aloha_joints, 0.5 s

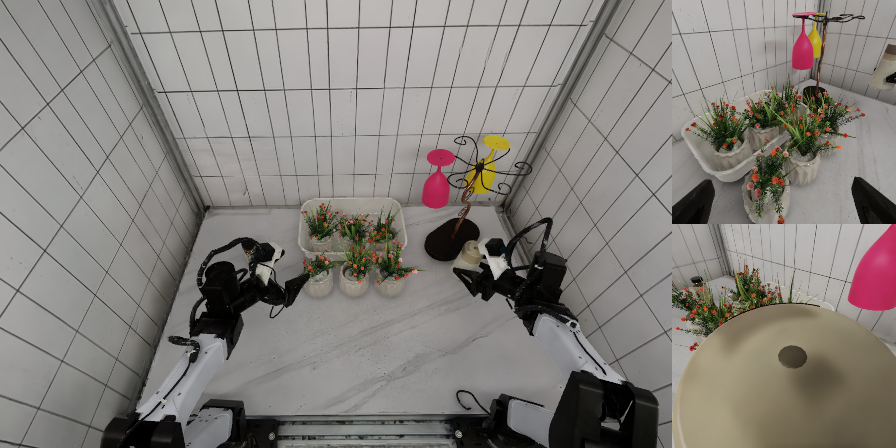R joints -17 69 36 4 -54 -23, 340 -266 203, 72 63 -30, 66 -75 0, 59. L joints -3 60 30 18 41 6, 318 168 241, 68 -72 -17, -72 -69 2, 92. Camera -129 53 905, 66 1 -75, 0 -100 -2
[-0.058, 1.047, 0.526, 0.309, 0.713, 0.112, 0.99, -0.289, 1.199, 0.624, 0.073, -0.937, -0.408, 0.63]

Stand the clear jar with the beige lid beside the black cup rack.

[-0.031, 1.105, 0.542, 0.396, 0.430, 0.052, 1.00, -0.388, 1.402, 0.556, 0.427, -0.729, -0.257, 0.20]
